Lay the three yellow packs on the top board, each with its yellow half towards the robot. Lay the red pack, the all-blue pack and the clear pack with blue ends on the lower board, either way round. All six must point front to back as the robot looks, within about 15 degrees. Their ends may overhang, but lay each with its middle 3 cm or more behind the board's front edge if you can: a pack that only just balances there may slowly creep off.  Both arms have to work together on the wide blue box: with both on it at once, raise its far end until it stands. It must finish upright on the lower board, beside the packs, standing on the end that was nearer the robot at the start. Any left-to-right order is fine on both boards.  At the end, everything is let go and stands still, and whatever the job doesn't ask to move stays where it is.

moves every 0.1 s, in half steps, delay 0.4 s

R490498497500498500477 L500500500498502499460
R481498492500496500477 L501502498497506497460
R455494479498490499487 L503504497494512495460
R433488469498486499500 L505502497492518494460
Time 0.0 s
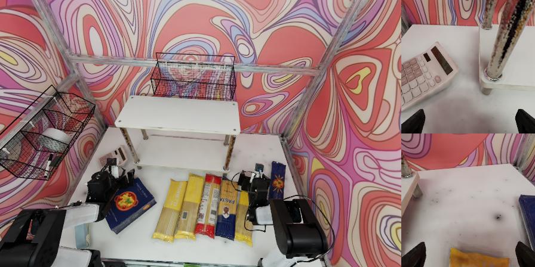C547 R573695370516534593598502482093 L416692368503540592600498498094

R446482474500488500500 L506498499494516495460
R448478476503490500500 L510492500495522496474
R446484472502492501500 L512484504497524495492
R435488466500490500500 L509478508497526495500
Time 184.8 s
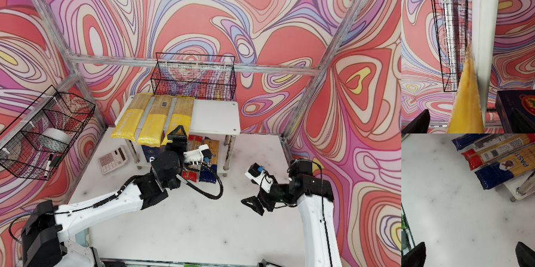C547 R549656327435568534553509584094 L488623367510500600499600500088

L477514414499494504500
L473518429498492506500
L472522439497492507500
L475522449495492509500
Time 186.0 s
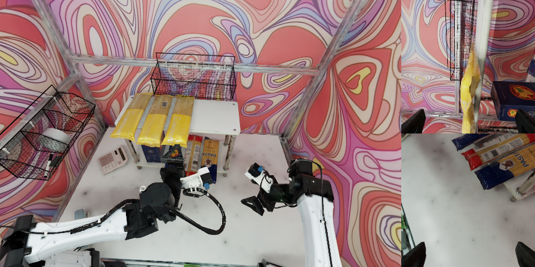C547 R549656327435568534553509584094 L488621343512497599505600502093

L485524483496496515500
L486528489496496515500
L486528491495496516500
L488530490495496516500
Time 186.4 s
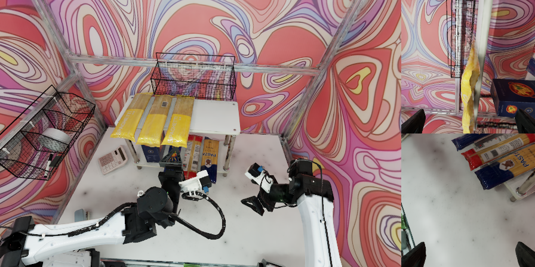C547 R549656327435568534553509584094 L488621340511496599506600503093

L488530490495496516500
L489528491495498516500
L489528491495498516500
L489528491495498516500
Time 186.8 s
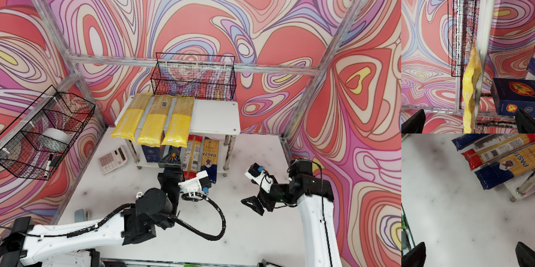C547 R549656327435568534553509584094 L487621339511496599507600503093

L489528491495498516500
L489528491495498516500
L489528491495498516500
L492528491495498516500
L497524495496498515500
L500516497497498510500
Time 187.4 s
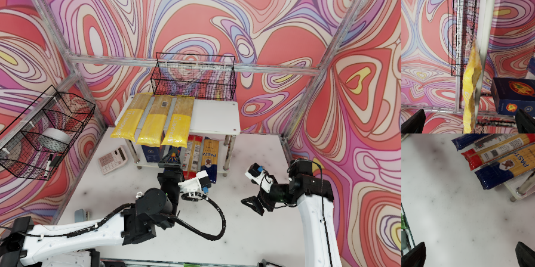C547 R549656327435568534553509584094 L487621339510496599506600503093

L500512500498498509500
L500510500498500506500
L500510500498500506500
L501510498498500506500
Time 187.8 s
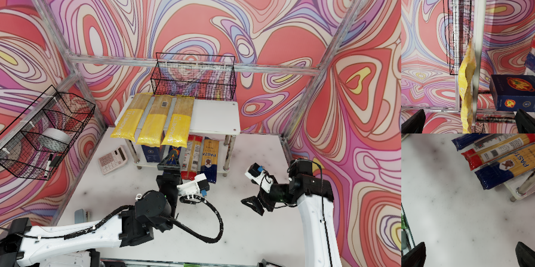C547 R549656327435568534553509584094 L486623338510498599503600502093

L501508498
L500508500
L500506500
L500506500
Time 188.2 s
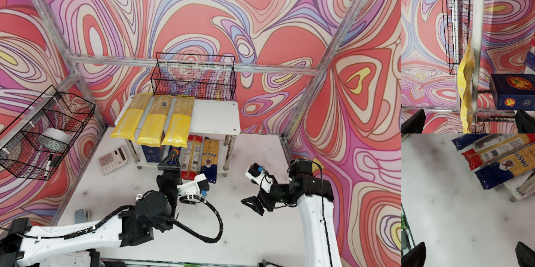C547 R549656327435568534553509584094 L486623338509498600501600502093

L500506500
L500506500
L500506500
L500506500
L500504500
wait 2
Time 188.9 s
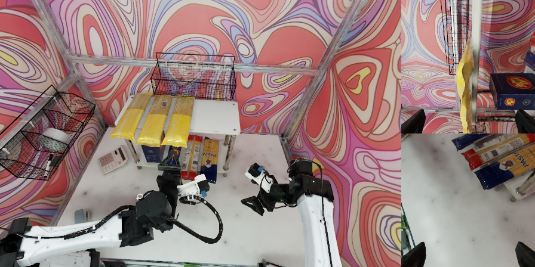C547 R549656327435568534553509584094 L486624338509499600500600501093

hold
hold
hold
hold
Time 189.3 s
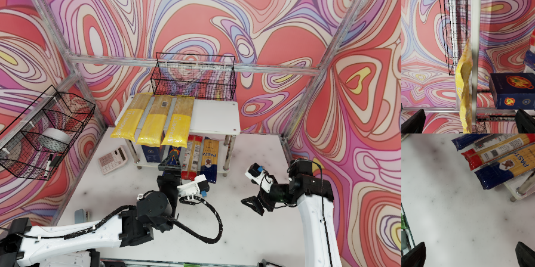C547 R549656327435568534553509584094 L486624338509499600499600501093

hold
hold
hold
hold
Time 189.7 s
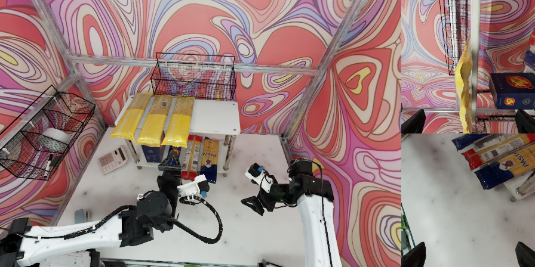C547 R549656327435568534553509584094 L486624338509499600499600501093

hold
hold
hold
hold
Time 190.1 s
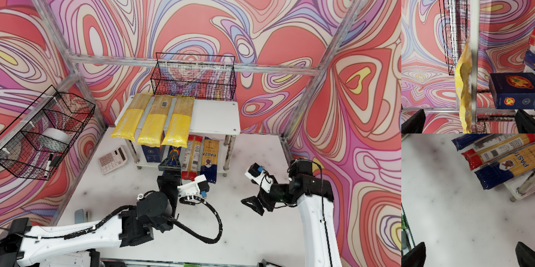C547 R549656327435568534553509584094 L486624338509499600499600501093

done
